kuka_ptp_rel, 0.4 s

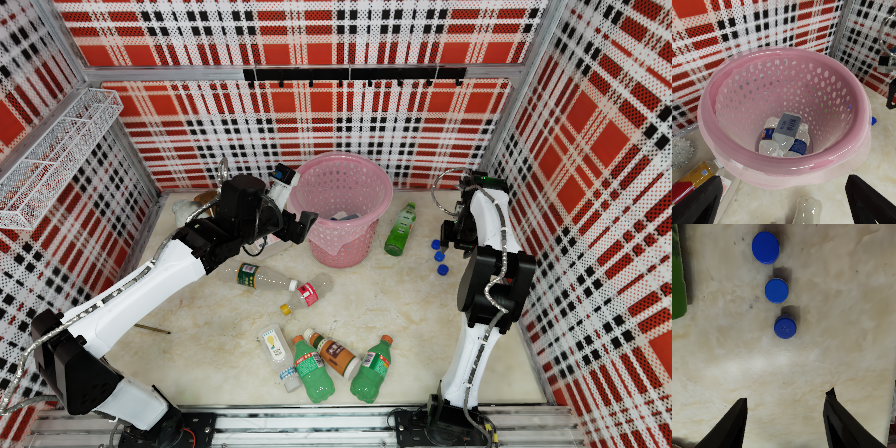R joints -13 119 110 -80 0 -2, 394 -395 129, 2 0 -100, -22 -98 0, 54. L joints -37 89 85 -23 0 0, 389 13 313, 71 -53 -46, -60 -80 0, 88. Camera -122 -72 878, 64 0 -77, -1 -100 0

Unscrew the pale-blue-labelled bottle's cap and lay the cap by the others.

R: PTP_REL {A1 -0.09, A2 0.15, A3 0.09, A4 0.07, A5 0.00, A6 -0.10}
R: GRIP(54.8)
L: PTP_REL {A1 0.15, A2 0.01, A3 -0.19, A4 0.07, A5 0.13, A6 0.09}
L: GRIP(89.4)
